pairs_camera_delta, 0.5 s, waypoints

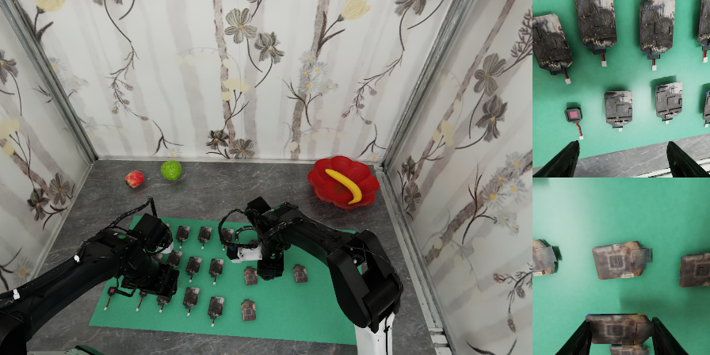R 3 258 868, -12 69 72, 1 -72 69, 51. L -279 284 795, 7 61 79, 98 13 -18, 82. Camera 874, 4 -67 -74

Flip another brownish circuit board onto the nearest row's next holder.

R: position x=-15 y=-32 z=-60 rotation rx=-5.3 ry=-1.6 rz=+27.1 grip=-11 | L: position x=+33 y=-25 z=-38 rotation rx=+14.1 ry=+21.4 rz=-5.0 grip=+1
